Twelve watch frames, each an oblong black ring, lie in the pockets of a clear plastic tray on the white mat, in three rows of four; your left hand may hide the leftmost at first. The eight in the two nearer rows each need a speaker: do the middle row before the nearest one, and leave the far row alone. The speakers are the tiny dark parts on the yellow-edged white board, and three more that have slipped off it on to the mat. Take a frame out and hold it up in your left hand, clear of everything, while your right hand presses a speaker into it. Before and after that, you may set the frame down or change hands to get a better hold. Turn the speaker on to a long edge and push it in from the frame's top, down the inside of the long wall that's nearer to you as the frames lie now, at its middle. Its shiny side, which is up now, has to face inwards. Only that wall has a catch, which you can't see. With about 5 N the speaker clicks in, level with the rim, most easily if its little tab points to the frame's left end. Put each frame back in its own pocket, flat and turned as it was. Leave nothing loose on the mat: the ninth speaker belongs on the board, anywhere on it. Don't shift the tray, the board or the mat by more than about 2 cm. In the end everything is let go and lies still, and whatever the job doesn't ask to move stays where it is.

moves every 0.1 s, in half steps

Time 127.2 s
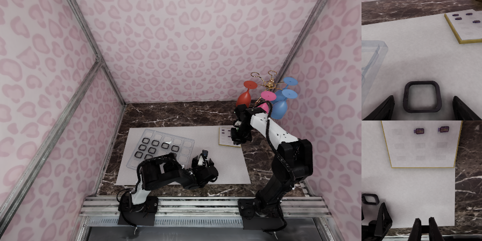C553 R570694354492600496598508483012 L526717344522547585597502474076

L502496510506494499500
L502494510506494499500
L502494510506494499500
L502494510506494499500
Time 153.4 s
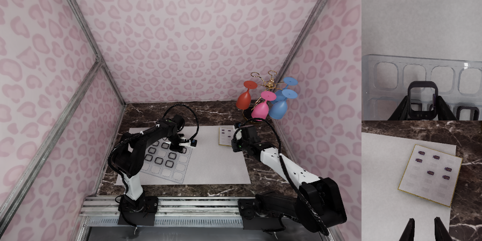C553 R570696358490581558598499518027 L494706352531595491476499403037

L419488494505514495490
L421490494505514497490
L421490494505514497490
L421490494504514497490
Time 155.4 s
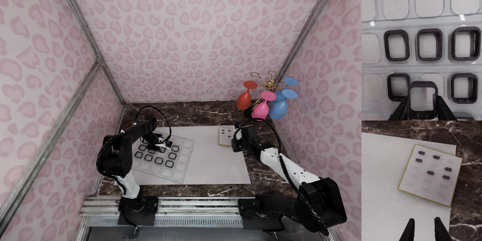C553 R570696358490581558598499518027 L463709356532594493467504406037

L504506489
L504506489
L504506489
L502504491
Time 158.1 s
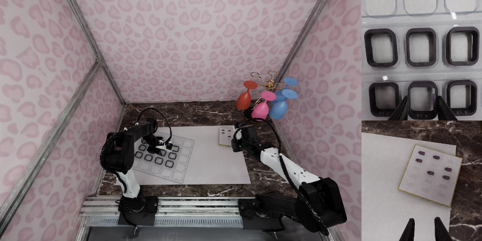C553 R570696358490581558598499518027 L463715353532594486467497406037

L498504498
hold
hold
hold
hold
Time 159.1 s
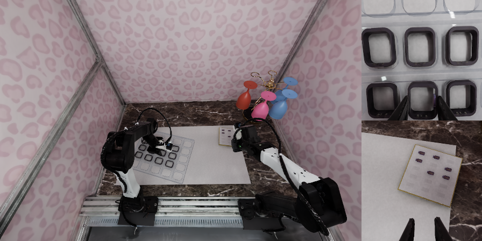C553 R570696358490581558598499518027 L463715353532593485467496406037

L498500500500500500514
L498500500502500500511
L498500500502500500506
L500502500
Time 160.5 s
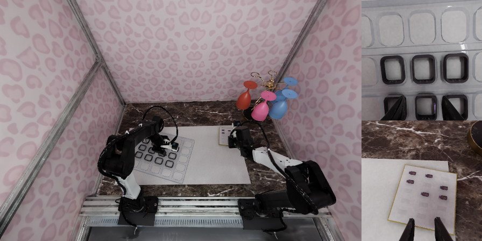C553 R571703370499570571600497504027 L473709350532594487465499406048

R506526560533522501500 L554514487504492497500
R506520556535522501500 L530522498505490497500
R506514550535522501500 L515526505505490497500
R505504534529516502500 L510516510507492496500
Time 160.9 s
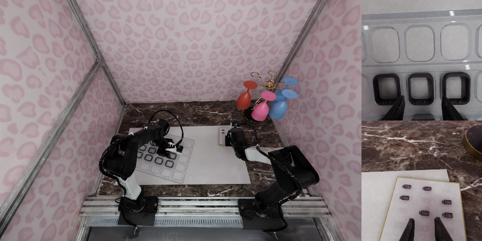C553 R571709378506562579600496495027 L477712348532594487467499406048

R506502521527516502500 L508508511505494497500
R507504513523514501500 L508504507504496497500
R506516507520514500500 L507502505
R507520503516512501500 L507502503
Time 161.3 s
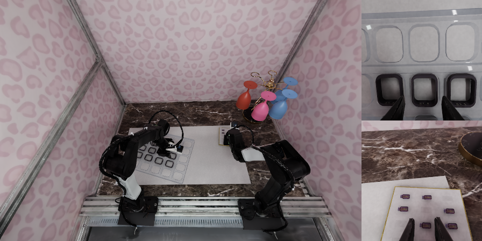C553 R571710382510554584599498490027 L478713349533594489468501405048

R508514500515510501500 L505502503
R508510498510508500500 L504502501
R505510495508506500500
R504518491506504499500
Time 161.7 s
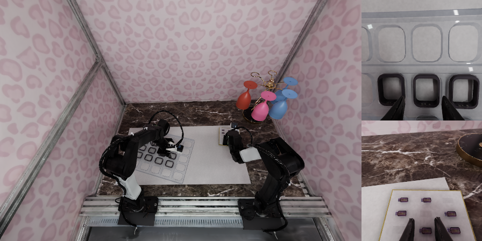C553 R571711383512550586599499487027 L478713349533594490469501405048

R504518489
R505516487
R506508489
R506508489
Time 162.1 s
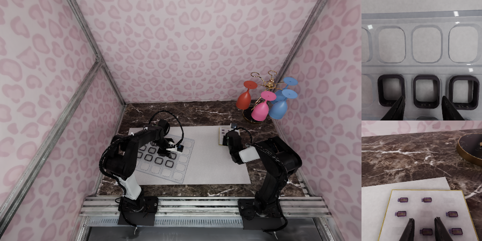C553 R571712383512549586599499487027 L478713349534594490470501405048

R505510487
R505512487
R503512487
R503506493
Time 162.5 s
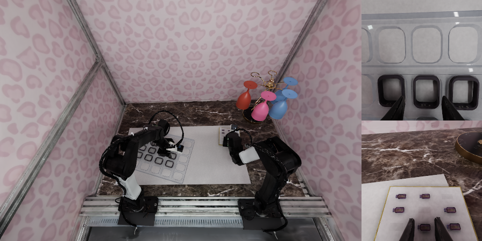C553 R572713382513549586599498486027 L478713349534594490469501405048

hold
hold
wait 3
R502506500498504500500 L502506498
R502512502 L503510495496502503500
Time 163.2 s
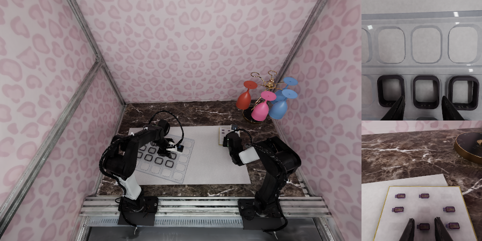C553 R572714382514549586599498485027 L479713349534594490469501405048

R502512502498506500500 L501510496
R498514502 L500512498
R497508505 L498512498496500503500
R497508507 L498516498495498503500
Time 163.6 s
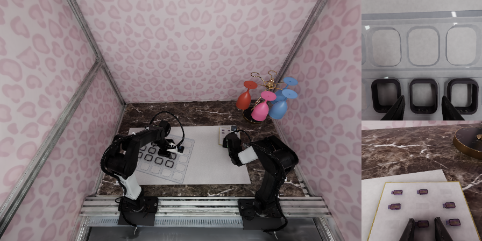C553 R572716381516550585599497483027 L479715348533594488469499405048

R497504507 L498514498
R499504504 L498508500
R498504502
R498504502
R498504502
R498504502
R498504502
R498504502
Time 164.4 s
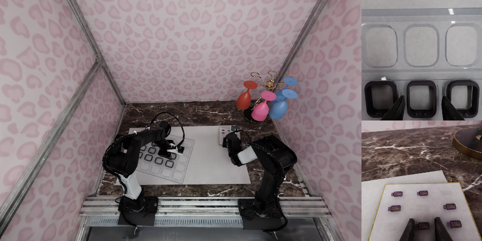C553 R572716382516549586598498483027 L479716348532594486469496405048

R498504502
R498504500
R500504498
R500504498
R500504498
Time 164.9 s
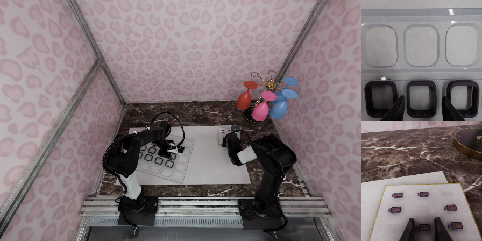C553 R572716382516548586598498482027 L479716348532594486469496405048

R500504498498498500485 L498500502502500500460
R500504498498498500485 L498500502500500500460
R500504498498498500489 L498500500500502500464
R500504498 L498500500500502500464
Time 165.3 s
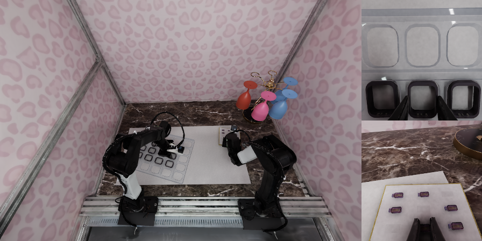C553 R572716382516549586598499483015 L479716348532594486469497405037

R500504498 L498500500500502500464
R500504498
R502484498500500500485 L500494500
R502466498500500500485 L500488502504502499490
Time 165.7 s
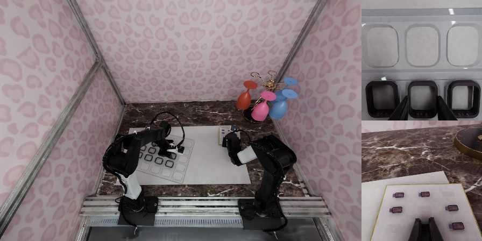C553 R572716382515549586599498483012 L479716348532594486469497405037

R502452498500500500488 L501478504
R500438500502500500488 L501470506508500498490
R497432507495500505488 L501452506508500498490
R496432509487500507490 L501438504508500498490
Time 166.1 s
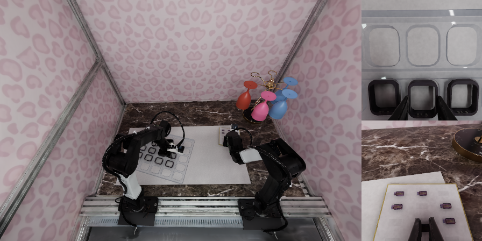C553 R572711381515554583599497484012 L479714348532594486469497405037

R497430507474500512490 L527424502508498498490
R499436496464500514490 L554422497505498497490
R504454479460500513490 L578442490502496500490
R505470464459500511490 L585464486498492500490
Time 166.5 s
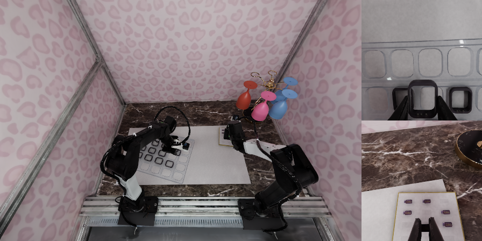C553 R570701383511566574599500485012 L488705349533594489467501406037

R504484452459500509490 L583480489498488500490
R504484452461500510490 L582494491496486501490
R503474456468502511490 L583500495496486503490
R504468458470502512490 L588498502500486500490
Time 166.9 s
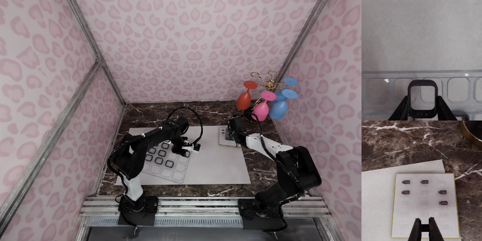C553 R571702376508581558599500486012 L502705346531594487469497405037

R502466459472502512490 L591496505502486500490
R502468461472502512490 L593496507504486497490
R502468459474502512490 L591498507504486497490
R501470455470500512490 L591508507502486498490
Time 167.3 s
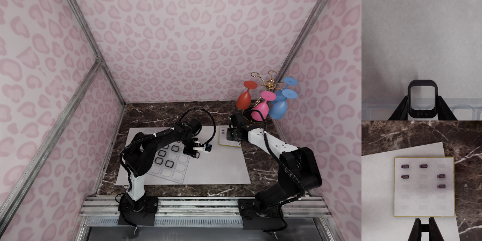C553 R571700370505590543599502486012 L516706345531594487471496404037

R500472453468500513490 L585512507502486498490
R502474461471502510490 L569512508504488497490
R500480459470502510490 L545520509504490497507
R499488457469500509490 L529524510504490497500
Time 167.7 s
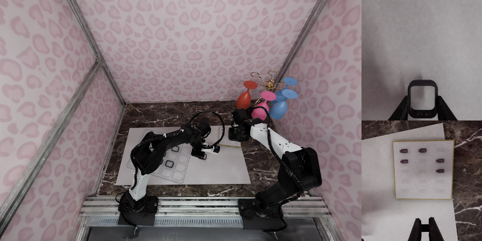C553 R570696364500596529599504485012 L525711344530594487475494403037

R502492459469500509490 L521526514505492497500
R502490469479500506490 L517518513505494495500
R501488473479500506490 L512516508505496495500
R499488476479500506490 L509516504504496497500
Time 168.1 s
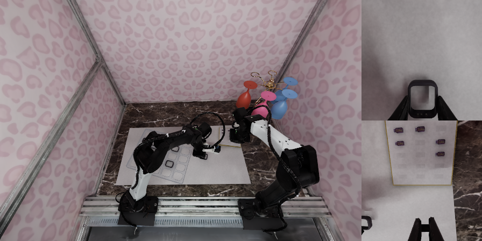C553 R570696359498599517599505484012 L527713345531594488477496403037

R500488480479500506490 L504520501
R501488477479500506490 L504520501
R500490482485498505490 L504516499
R500488482483498508490 L504512499
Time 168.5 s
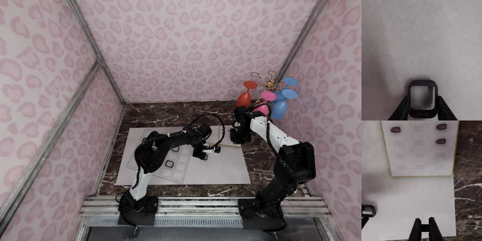C553 R570696356495600505598506483012 L527715345531594488478495403037

R500488482479498508490 L504508501
R501488485481498508490 L502506500
R500490490487496505490 L502506500
R500490490493496504490 L502506500
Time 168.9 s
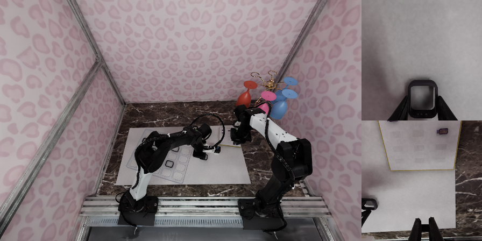C553 R570695354492600497598507482012 L527716346531594489478496403037

R501490494 L502504500
R500490500
R500490502
R501492504
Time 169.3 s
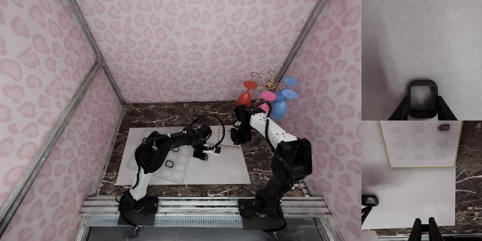C553 R570695354492600495598507483012 L527716346532594490478496402037

R500494502
hold
hold
hold
hold
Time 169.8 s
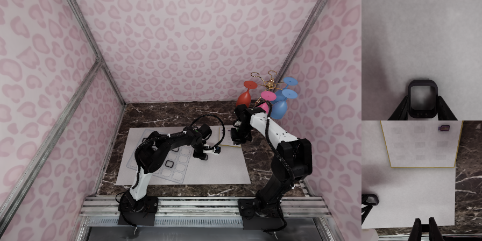C553 R570694354491600495598508483012 L527716346532594490478497402037

L498498500500500500514
L498498500500500500510
L500498500500500500505
L500498500
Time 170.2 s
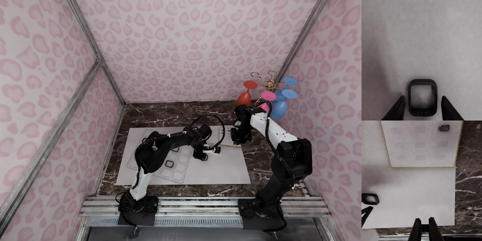C553 R570694354491600495598508483012 L527717346532594490478496402047

hold
hold
hold
L500488500500500500510
L500478500500500500510
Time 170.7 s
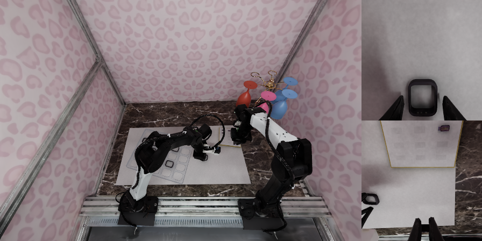C553 R570694354491600495598508483012 L527717345531594490478496402053

L500474500503490493525
L503470504507480486520
L505466505512468479511
L513458512517460474500
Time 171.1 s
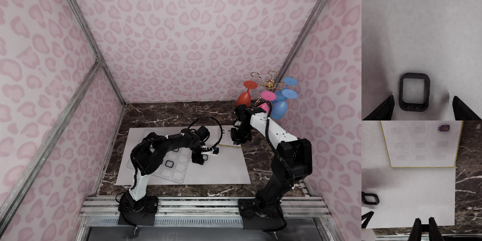C553 R570694354491600495598508483012 L524717343533594492487496401076

L523452520522454469500
L528452525523452464500
L527454529523450464500
L527452533523448463500
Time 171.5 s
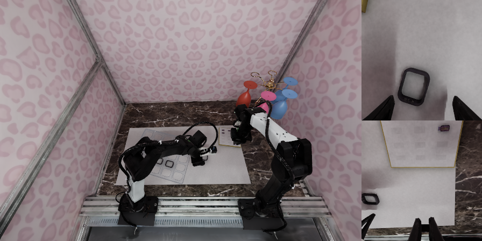C553 R570694354491600495598508483012 L524715342542590507509504400076

L528450535523448463500
L527446533525446462500
L527444533525446462500
L525444532527446462500
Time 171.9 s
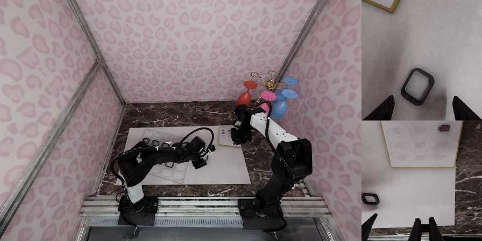C553 R570694354491600495598508483012 L525714342548584525532509406076

L525444532526444460500
L525444532526444460500
L525446530526444460500
L525446530526444458500
